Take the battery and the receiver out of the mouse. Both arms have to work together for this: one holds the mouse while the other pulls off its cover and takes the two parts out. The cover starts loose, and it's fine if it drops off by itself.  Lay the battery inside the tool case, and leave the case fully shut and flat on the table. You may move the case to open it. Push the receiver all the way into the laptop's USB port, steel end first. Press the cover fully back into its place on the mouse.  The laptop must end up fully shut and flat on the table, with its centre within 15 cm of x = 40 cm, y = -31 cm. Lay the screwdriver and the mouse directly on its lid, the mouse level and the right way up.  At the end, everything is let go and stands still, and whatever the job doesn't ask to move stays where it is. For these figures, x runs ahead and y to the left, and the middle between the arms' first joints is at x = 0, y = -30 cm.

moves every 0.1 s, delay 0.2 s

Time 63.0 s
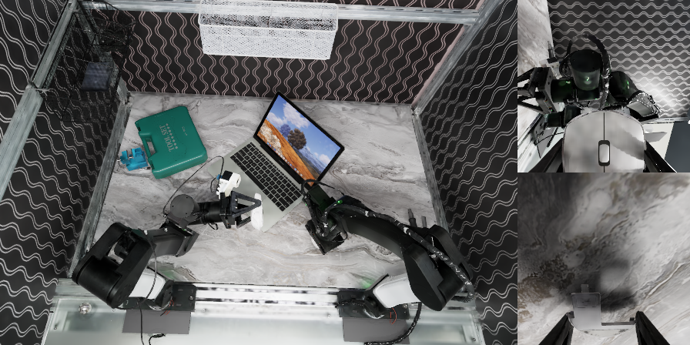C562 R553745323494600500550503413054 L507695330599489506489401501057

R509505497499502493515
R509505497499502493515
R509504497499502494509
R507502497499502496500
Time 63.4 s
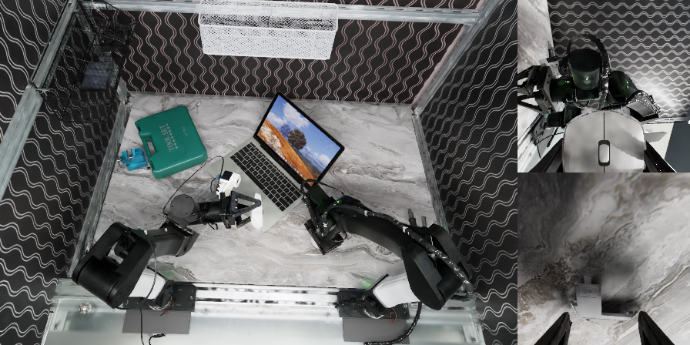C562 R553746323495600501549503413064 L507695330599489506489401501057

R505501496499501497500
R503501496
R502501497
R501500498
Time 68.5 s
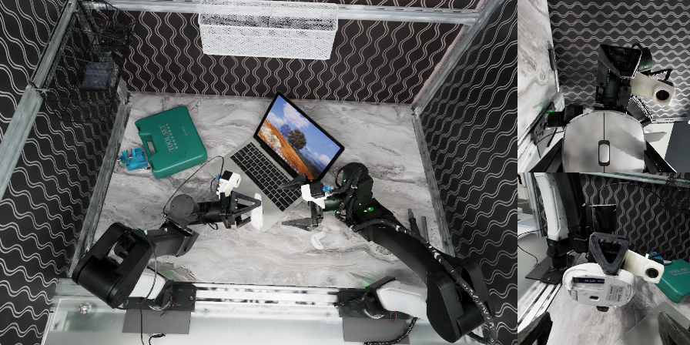C562 R519689331401511492491488599092 L507695331599489506489401501057

R465507499498494498500
R469508501497497498500
R475507502
R483505502498502499500
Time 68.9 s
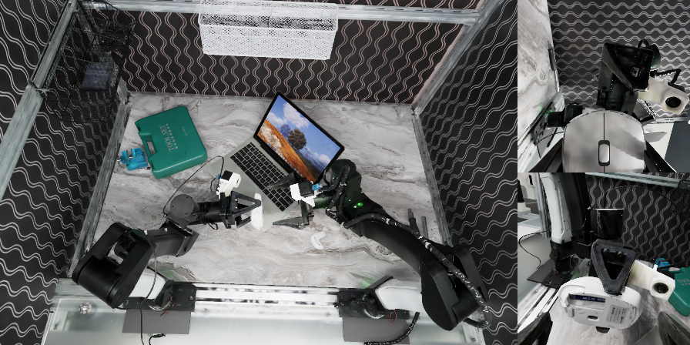C562 R511689330402511485484487598092 L507695331599489506489401501057

R486505502498503499500
R490505502498503499500
R493505503498503499500
R495505503498502498500
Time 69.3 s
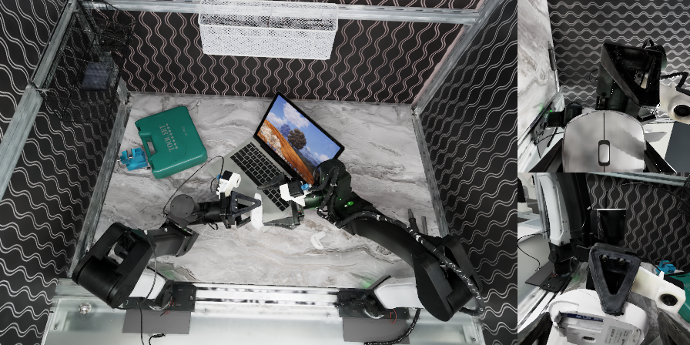C562 R506689330402511485483487598092 L507695331599489506489401501057

R496506502498502498500
R496506501497501498495
R496508501497501498495
R497507500497501498492
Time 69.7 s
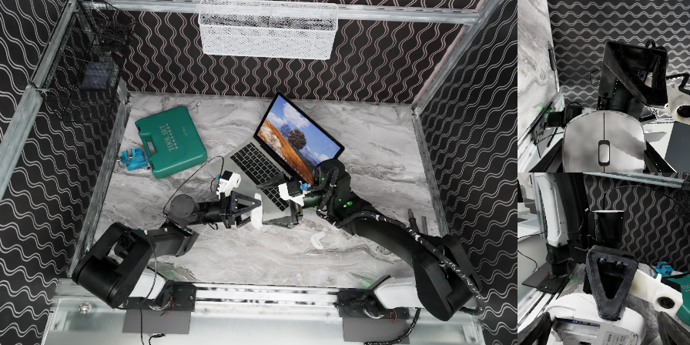C562 R506689330402511486484486598091 L507695331599489506489401501057

R498505500498501498492
R499502500499501499492
R500502501499501499492
R500501502500501500492
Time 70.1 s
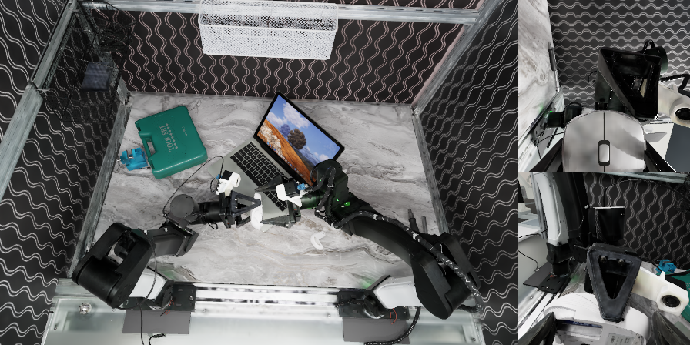C562 R505690330402512485484488598081 L507695331599489506489401501057

R500502502500501500495
R500501502500501500495
R501501502500501500506
R500501502
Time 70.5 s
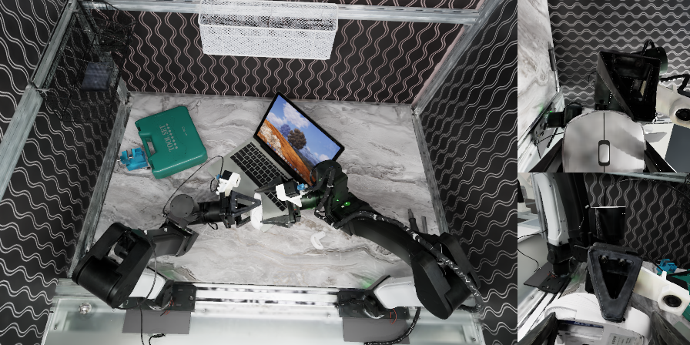C562 R504690330402512485484489598079 L507695331599489506489401501057

R500501502
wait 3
R500501501499499499500
R501501501
R501501500499496499500
R502500500499494499500
R503500499499493499500
R504500498499492498500 L501499498
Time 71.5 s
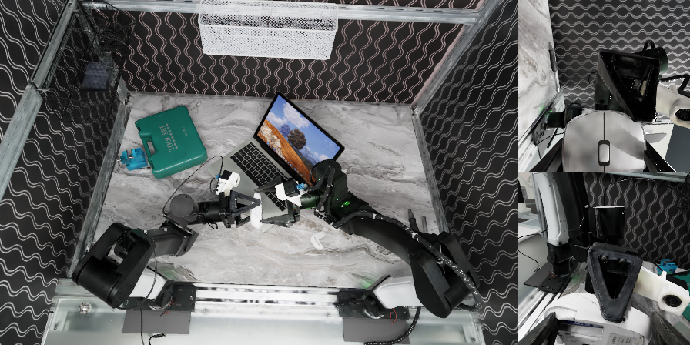C562 R504690330402512484483489598079 L506696331599490507490401501057

R504500497499491498500 L501500496
R505501496499491499500 L501500496
R505501495499491499500 L501500495
R506501494499491499500 L502500494501503500490
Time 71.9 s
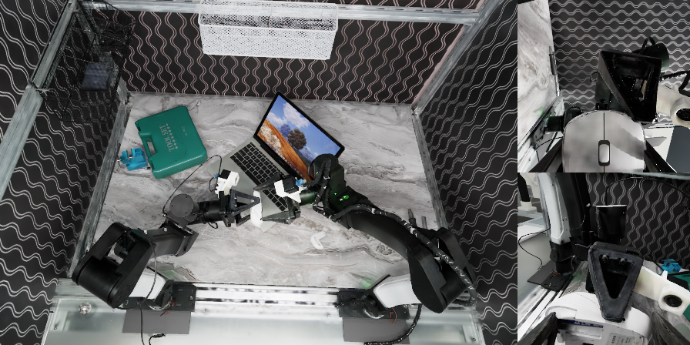C562 R504690332403513480479489597079 L506696332599489510489401501057

R506501494498491499500 L501500494501503500490
R505501494498492500500 L501500494501503500490
R505501494498493500500 L501500494501503500490
R505501494498494500500 L501500494501503500490
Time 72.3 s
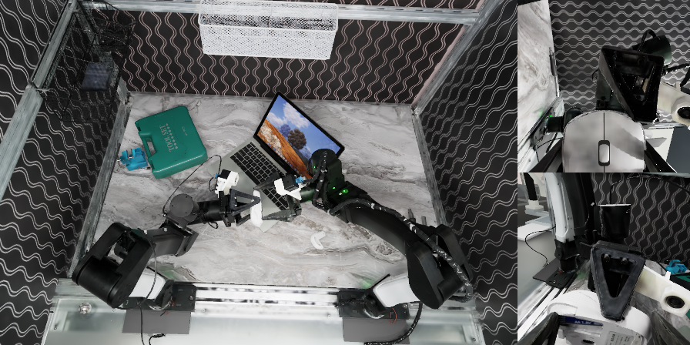C562 R505690332404515476474490596079 L506696333599489510489401501057

R504500495498495500500 L501500495
R503500496499496500500 L501499497
R502500497499498500514
R500500499500499500514
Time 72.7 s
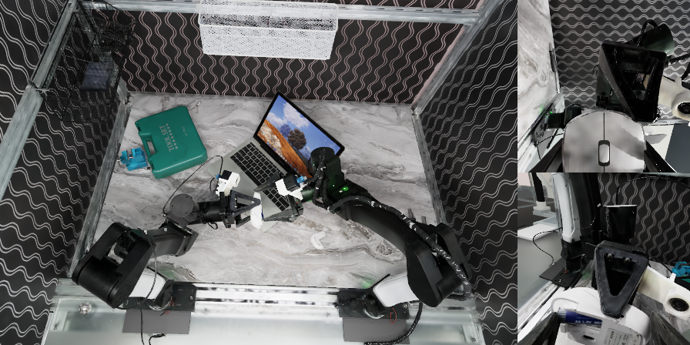C562 R506690331405514471470491595079 L507696331599490507490401501057

R500500500501500500510 L499500503
R500498501 L498501508499496500490
R499497501 L498502508498495500490
R499496501 L498502508498496500490
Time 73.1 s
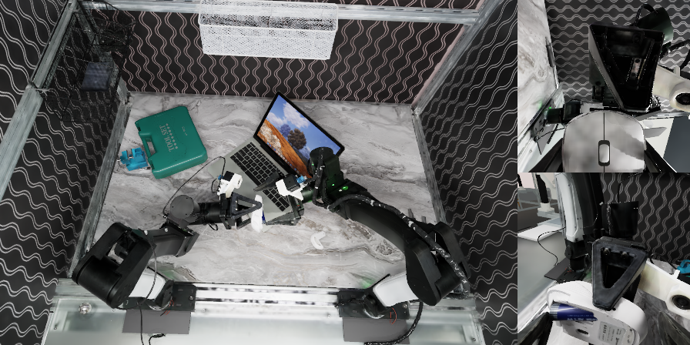C562 R506691330406514470469493595092 L507695329599489503489401499057

R499497501 L498502508498496500490
R500497500 L498502506498496500490
R500497499 L499502504498497501490
R500497499 L499502503
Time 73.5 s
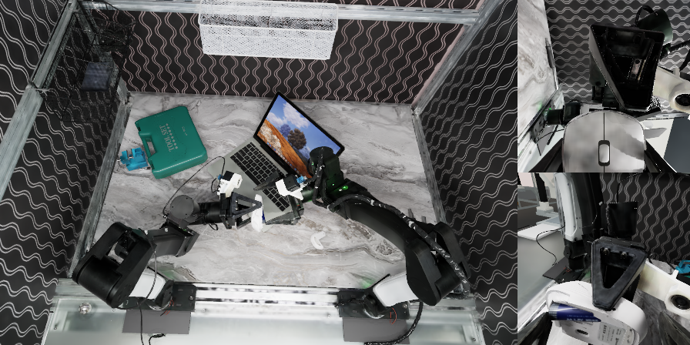C562 R506691330406515471469492595092 L507695329599489504489401499057

R506496499 L499503502
R513495499 L499501502
R520495499497500501500
R525494497494500500500
